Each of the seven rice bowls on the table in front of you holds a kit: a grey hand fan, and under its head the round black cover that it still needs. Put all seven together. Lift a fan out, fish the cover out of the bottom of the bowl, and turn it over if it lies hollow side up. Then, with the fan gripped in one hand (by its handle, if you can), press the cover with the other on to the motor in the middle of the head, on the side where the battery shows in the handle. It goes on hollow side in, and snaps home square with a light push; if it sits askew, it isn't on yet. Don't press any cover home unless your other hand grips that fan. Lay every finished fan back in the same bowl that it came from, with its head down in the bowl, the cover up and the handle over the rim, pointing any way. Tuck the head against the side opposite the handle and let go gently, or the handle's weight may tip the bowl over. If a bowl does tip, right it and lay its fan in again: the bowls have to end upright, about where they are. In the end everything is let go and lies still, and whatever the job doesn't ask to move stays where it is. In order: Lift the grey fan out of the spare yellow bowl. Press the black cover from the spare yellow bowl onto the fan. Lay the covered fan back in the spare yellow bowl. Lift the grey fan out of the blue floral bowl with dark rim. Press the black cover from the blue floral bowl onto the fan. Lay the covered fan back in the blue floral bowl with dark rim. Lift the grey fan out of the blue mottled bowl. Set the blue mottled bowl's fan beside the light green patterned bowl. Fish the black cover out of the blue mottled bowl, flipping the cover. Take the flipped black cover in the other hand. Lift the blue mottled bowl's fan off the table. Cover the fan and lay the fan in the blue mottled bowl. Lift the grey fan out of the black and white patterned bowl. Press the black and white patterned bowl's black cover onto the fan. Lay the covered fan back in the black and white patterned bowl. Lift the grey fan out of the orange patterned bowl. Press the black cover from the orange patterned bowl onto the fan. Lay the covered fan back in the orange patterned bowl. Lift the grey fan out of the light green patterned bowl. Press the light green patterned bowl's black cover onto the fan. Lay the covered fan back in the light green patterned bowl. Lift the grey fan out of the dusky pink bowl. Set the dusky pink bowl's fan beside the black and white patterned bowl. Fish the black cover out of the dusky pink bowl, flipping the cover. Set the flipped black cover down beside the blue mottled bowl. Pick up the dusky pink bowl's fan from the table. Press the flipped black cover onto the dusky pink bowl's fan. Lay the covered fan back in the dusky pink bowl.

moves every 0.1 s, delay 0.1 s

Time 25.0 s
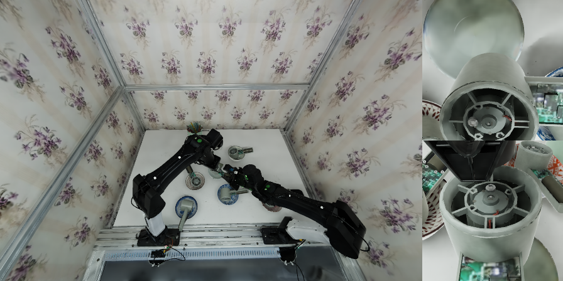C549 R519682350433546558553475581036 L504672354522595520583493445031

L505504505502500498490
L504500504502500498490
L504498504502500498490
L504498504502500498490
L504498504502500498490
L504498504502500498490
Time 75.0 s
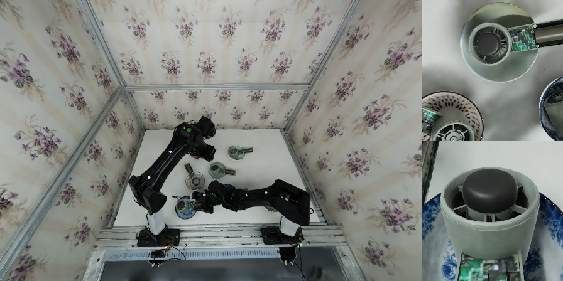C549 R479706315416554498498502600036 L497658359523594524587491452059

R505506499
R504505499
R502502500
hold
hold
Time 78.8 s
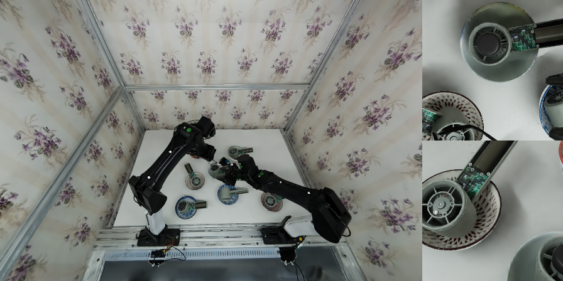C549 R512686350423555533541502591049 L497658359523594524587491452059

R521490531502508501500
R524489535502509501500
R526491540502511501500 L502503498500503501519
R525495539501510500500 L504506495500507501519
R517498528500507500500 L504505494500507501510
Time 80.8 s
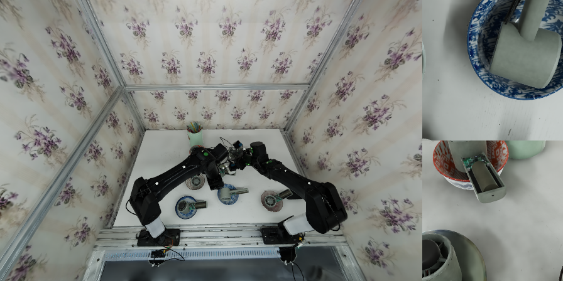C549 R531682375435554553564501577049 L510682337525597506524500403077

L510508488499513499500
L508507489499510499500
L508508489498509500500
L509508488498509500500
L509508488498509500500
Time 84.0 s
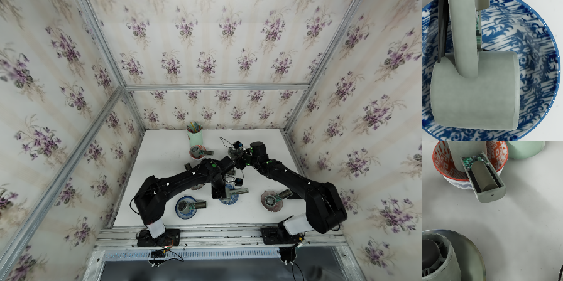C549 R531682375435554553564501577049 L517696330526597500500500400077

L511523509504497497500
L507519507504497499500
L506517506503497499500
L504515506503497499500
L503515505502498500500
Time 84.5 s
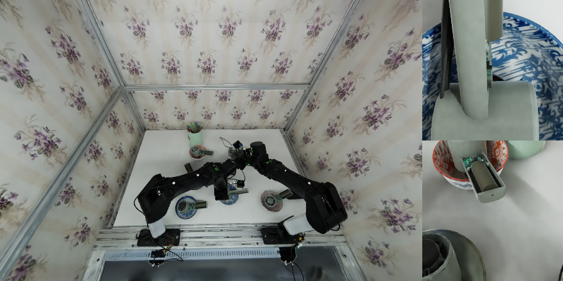C549 R531682375435554553564501577049 L521702331529596503499503400077

L502515504502498500500
L502514504502498500500
L501514503502497500500
L501514503502497501500
L500512503502497501500
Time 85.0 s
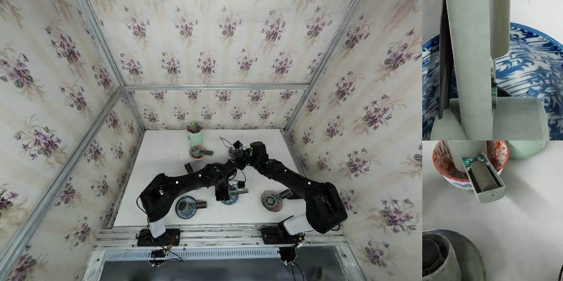C549 R531682375435554553564501577049 L522705332530595503499503400077

L499510503502497501500
L498508503502497501500
L497507503
L497507503
L496507502
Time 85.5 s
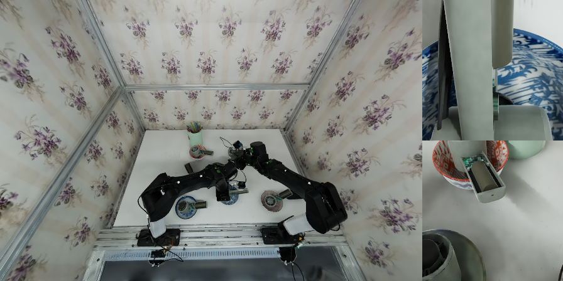C549 R531682375435554553564501577049 L523707332530595504500504400077

L497506502
L499503502
hold
hold
hold
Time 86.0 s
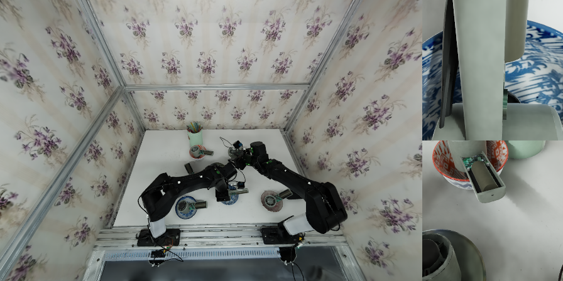C549 R531682375435554553564501577049 L522708332529596506502505400077

hold
hold
R505497496502498499500 L499500499499501500460
R509494492505497498500 L499500499499501500460
R519487484510493495500 L500500499499501500460
R526481475514490492500 L500500498499501500460
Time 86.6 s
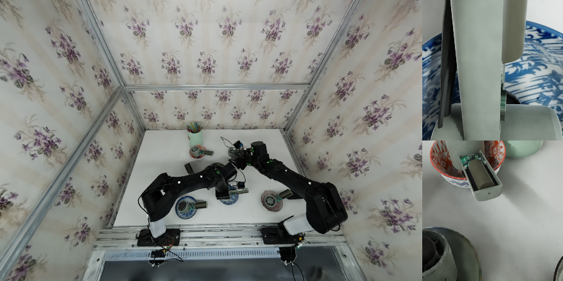C549 R533681375435554554563498577049 L522709332529596506502505400057

R522486475512491493500 L500500499499501500460
R522489473512489492500 L502493499499501500460
R524494470512488490500 L504486498
R521498471509488491500 L505484498
R523493471511488491500 L507470500
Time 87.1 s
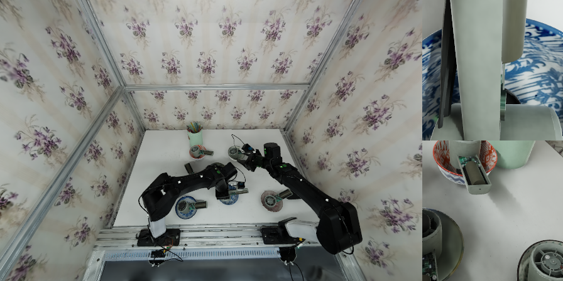C549 R542673369434549557556481580049 L522708332528596505502505400057

R522493470512486490500 L509457501
R520497470510487491500 L509454501501500497490
R522495468511487490500 L504452504501503497490
R522495465511485490500 L496453505500505499490
R518498468509486491500 L494457504500506499490
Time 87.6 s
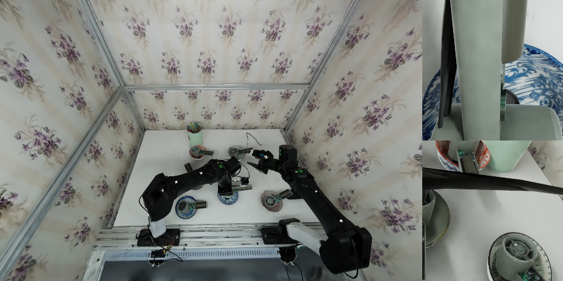C549 R554665362434545560543458580049 L525696333528596505500505400057

R516496466511485490500 L491462509499509499490
R514493463514483490500 L486470512499512500490
R510492460518482489500 L485475512498513500490
R505492459520481488500 L487477510499513499490
R494498458520480488500 L491481505499512498490
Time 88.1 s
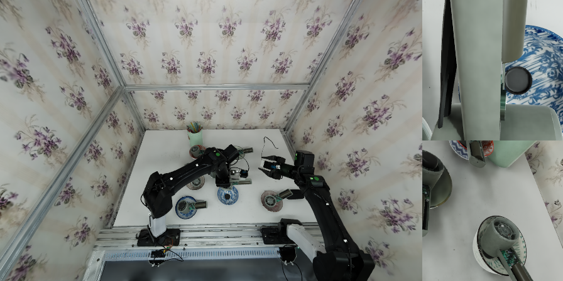C549 R564661352433543560526438574049 L522685338528596502490505401057

R489506458518480488500 L494483502499510498490
R483514459517481488500 L497487500499507498490
R479521460516482488500 L499489500499504497490
R475524461516483488500 L501490499499502497490
R474524463517484488500 L501489500500501497490
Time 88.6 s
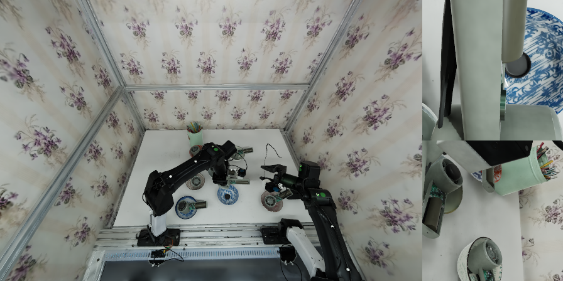C549 R559660337426538556499417556049 L519683339526596499481504402057

R477524468518486488500 L502489501500501496490
R479523472519488488500 L502489501500501496490
R481521477519490488500 L502490502500500496490
R484519481517493489500 L501493501
R492515492512498492500 L500495499
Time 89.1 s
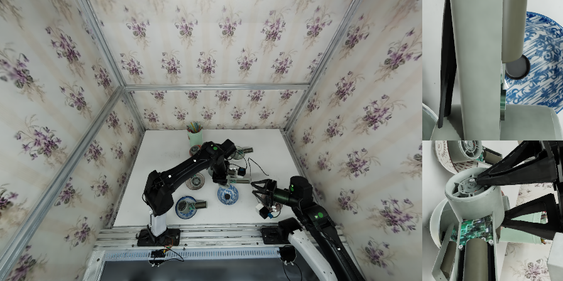C549 R548666323419536546478408533049 L520681340528596498480504402057

R493514499511501493500 L500497499
R492514502511501493500 L500497499
R492512501509500495500 L500497500
R495509508507502497500 L500497500
R497506514505503499500 L500497500
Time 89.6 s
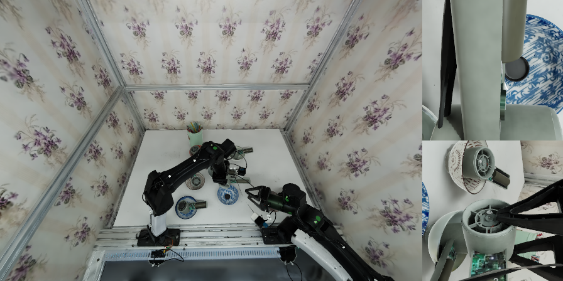C549 R542670317418538543466408518049 L520681339529596497480503402057

R495507513504502499500 L500497500
R494508512502501498500 L500497500
R495508509 L500497500
R495507508 L500497500
R495506508 L500497500
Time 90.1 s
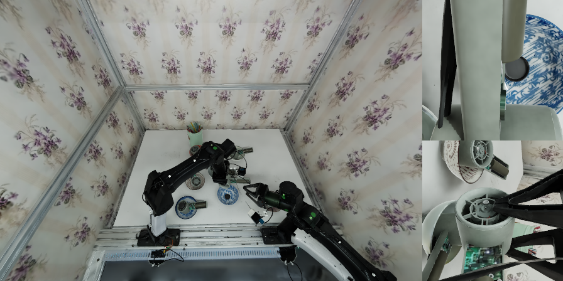C549 R541671322420538547465408515049 L520681339529596497480503402057

R495506508 L500498500
R497507506
R498506503
R499506501
R499507500
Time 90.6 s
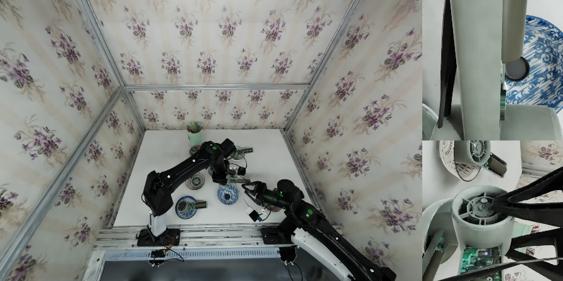C549 R540671324420538547465407515049 L520680339530595498481504402057

R500507501
R500508501
R501506500
R500503500
hold
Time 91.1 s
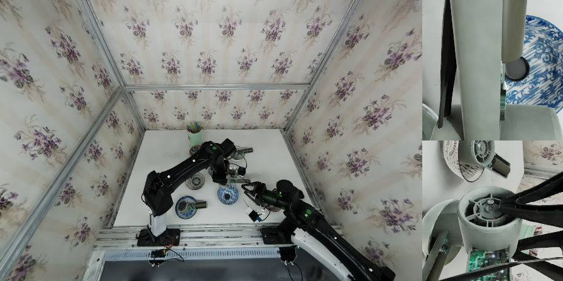C549 R540672324420538547465408515049 L520680339530595498481504402057

hold
hold
hold
R497504505
R493508511499499501500
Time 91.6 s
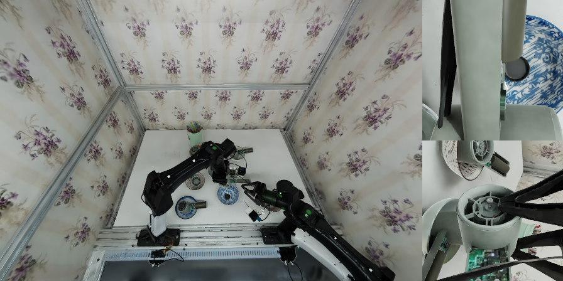C549 R540672324420537548465407514049 L520680339530595498481504402057

R489512520498499501500
R485513526497499502500
R485508526499498503500
R486502523501498503500
R489496517503498504500
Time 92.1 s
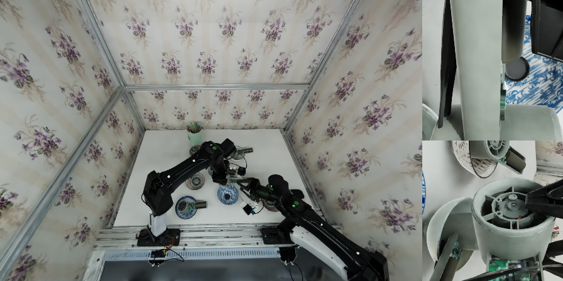C549 R536679332421541546464409520049 L520680340530595498481504402057

R492494513504498503500
R496494510503499503500 L500501496
R498496507 L499501496
R499496505 L500501495
R499498502 L499501495
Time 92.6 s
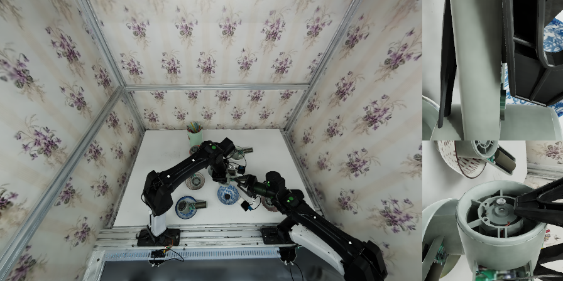C549 R533678336419537546466407516049 L520680341530595499482505402057

L499501498
hold
R500501501499500500460
R500501500499500500460
R500502500499500499465
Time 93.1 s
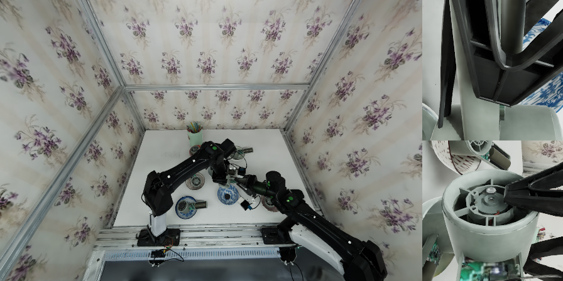C549 R533678336419536546467407515036 L520680339529596498480504402057

R500502500499500499465
R500502500499500499465
hold
R500502499
L501500501500500500522
L501500501501500500522
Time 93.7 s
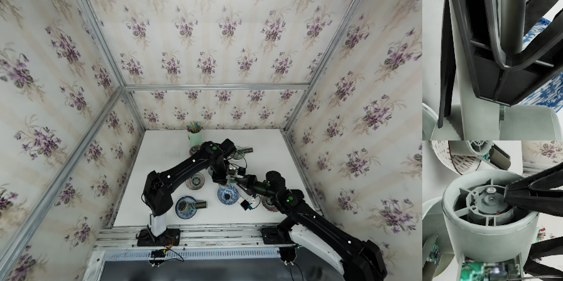C549 R533678336419536546467407515036 L520680339529596498480504402057

L501500501501500500520
R500494502 L500500501
R499489503504500503490
R499487502504500503490 L498500501
R498488502504500503490 L495491502
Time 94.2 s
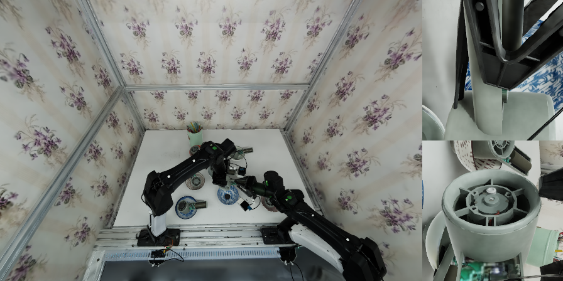C549 R534682336421542544463409521036 L520680339530595498480504402077

R498489502504500503490 L492482502
R498492502503500502490 L486469502500500498500
R499495502 L479462503499499495500
R500497501 L477469501498499496500
R500498501 L476481500496500490500
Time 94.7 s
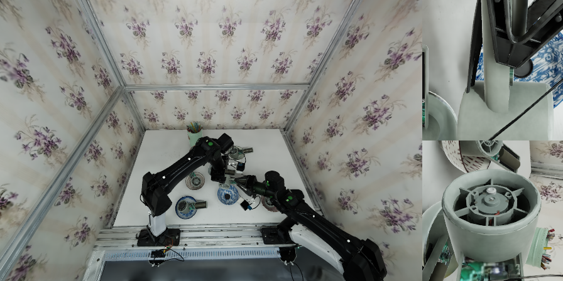C549 R533680336420539545465408518036 L519673341533594500481506402077

L479493499494501483500
R503499505498501503490 L479504502493500478500
R506499511496503505490 L484506507495500474500
R512500521491506509490 L492504509497501471500
R515503526487508513490 L495501511498502469500
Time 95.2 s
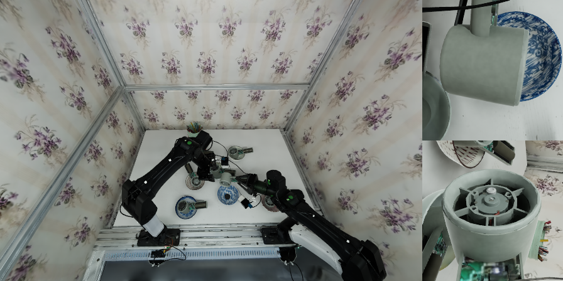C549 R535678339420536548469407519036 L506670342553585496490502401077

R518503531484509516490 L495499511499502468469
R518502532483509518490 L494498511499502467469
R510501519487504514490 L499496507500503475483
R508496518488504516490 L499494507501503475500
R510495522488504517490 L496494507501503473500
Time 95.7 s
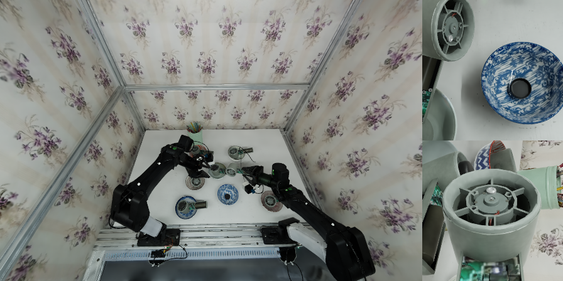C549 R545681353424534555488409539036 L501673345577564495494500400047

R508496519489503514490 L494497505500502479500
R512497523488505515490 L492498506500501478500
R512495525487506517490 L493496506500502476500
R508497519489504514490 L493498504499501481500
R512499523488506514490 L492497505500501482500
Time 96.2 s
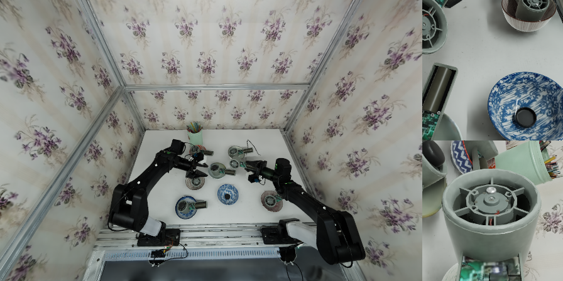C549 R551681363425528559508415551036 L497674347590543496496499400047

R513498525486507516490 L494497505500502481500
R510500520488505513490 L494500503499501485500
R514501524487507514490 L494502504498501487500
R515501526486507516490 L495502504497501487500
R511502520488505513490 L496503504496501490500
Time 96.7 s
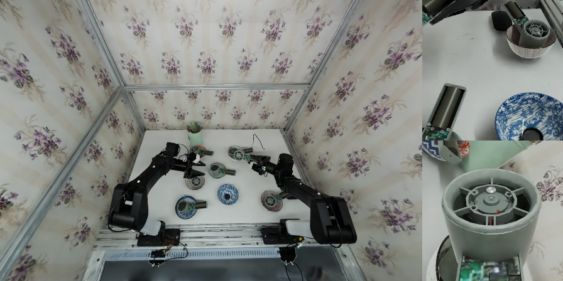C549 R556680372427525564525423559036 L495672349596528497497502400047

R514503524486507515490 L496506503495500492500
R515503525485508516490 L497505503496501493500
R511504521487506513490 L497506502496500494500
R515505524485508514490 L497505502496500496500
R516505527484509516490 L498506502496500497500
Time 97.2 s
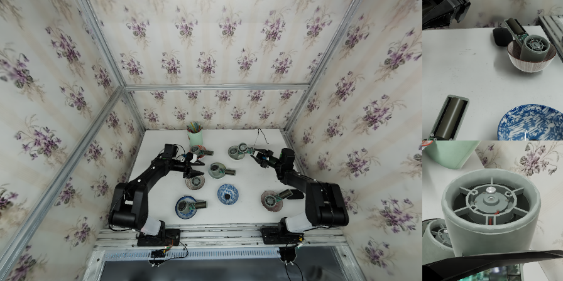C549 R564681384431522569545439565036 L494672349598519497497502400047

R513506522487507513490 L498505502496500498500
R516508524485508514490 L498505502496500498500
R519508527483510516490 L498506501496500499500
R514507523486508513490 L499506500497501499500
R517510525484509514490 L499503499
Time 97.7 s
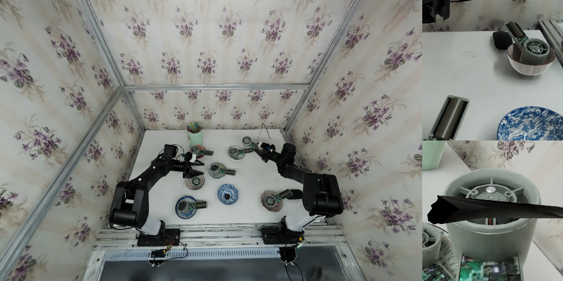C549 R570680394435521573561457566036 L493673350598517497497499400047

R518512527482510516490 L500502499
R515511523485508513490
R518517524483510514490
R520521526481511516490
R515521522483509513490
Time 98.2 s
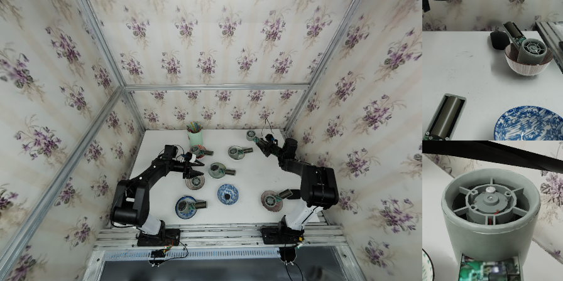C549 R576680405440521577573475564036 L493674350599516496496498400047

R515531520484508512490
R513540516485507512490
R513544518485507511490
R510549512489506508490
R506547507494504505490
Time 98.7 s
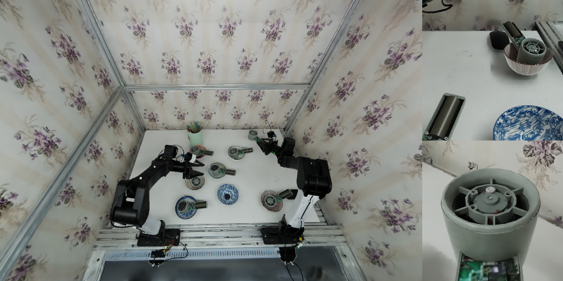C549 R581691413444526579581496559036 L493674349599516496496498400047

R503542503498502503490
R501542500
R501540498
R501537497
R501529495
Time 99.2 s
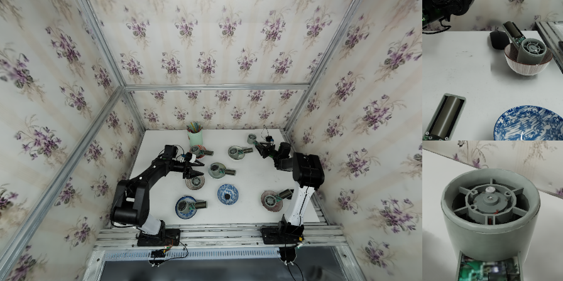C549 R582704416445526580582499557036 L493674350599516496496498400047

R500526495
R500524495
R500526495497500501490
R500528494495500501490
R500525494496500501490
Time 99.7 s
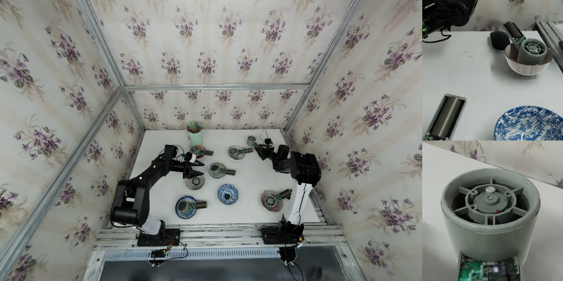C549 R583709416445525580582498557036 L493673350599516496496498400047

R500523495496500501490
R500522496497500501490
R500523496496500501490
R500519496497500501490
R500515496497500501490
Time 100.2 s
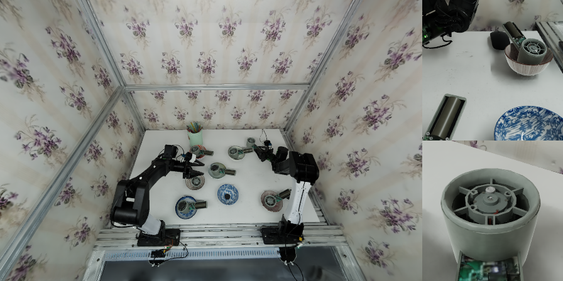C549 R583714416445525580582499557036 L493673350599516496496498400047

R500511496
R500511496497500501490
R500512496497500501490
R500512496497500501490
R500512496497500501490
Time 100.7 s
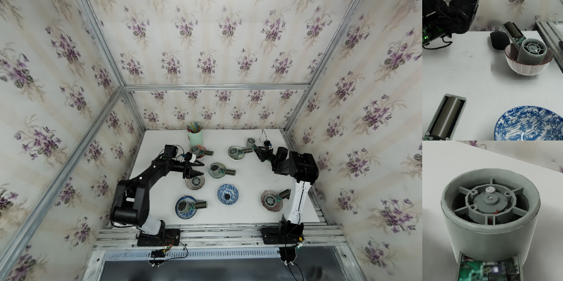C549 R583715416446525580582499557036 L493673350599516496496498400047

R499510496497500501490
R499506497
R499503497
R499503497
R499502498
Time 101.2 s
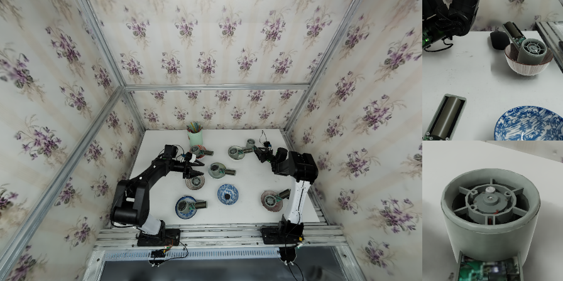C549 R583717416446526580583500556036 L493673350599516496496498400047

R499502498
R499502499
R499502499
R499502499
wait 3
R500501499499500500515
R500501499499500500515
R500501499499500500514
hold
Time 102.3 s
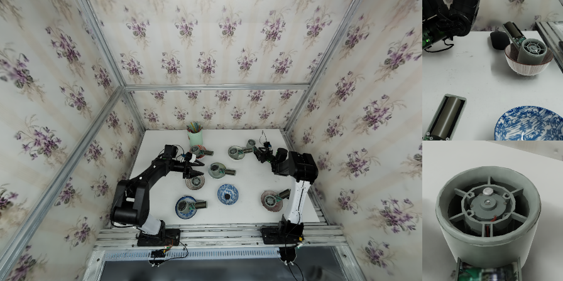C549 R583717415445526580583500556049 L493673350599516496496498400047

hold
hold
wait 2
R502492498
R503483496
R504462492
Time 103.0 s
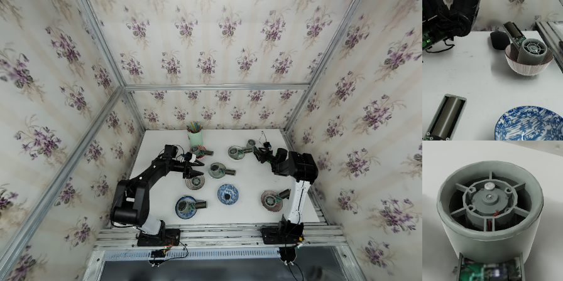C549 R583718414445528579583502556049 L493673350599516496496498400047

R505441490501500499500
R497428484497498500500
R488429477491497501500
R479443467483497501500
R472457459477497500500
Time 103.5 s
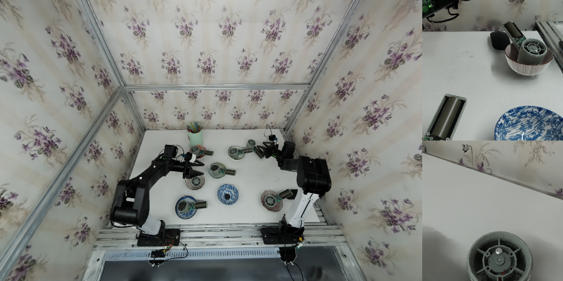C549 R583694409445529579583504556049 L493673350599516496496498400047

R467476457475497497500
R469488459477498493500
R475497461479499491500
R477504461480500489500
R478503462482501487500
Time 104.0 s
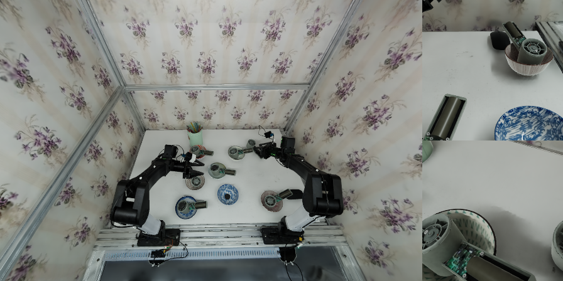C549 R571684394443549566580515557049 L493673350599516496496498400047

R479501465486501486500
R480500465487501485500
R481500465488501485500
R483500468489501486500
R483499467489502486500
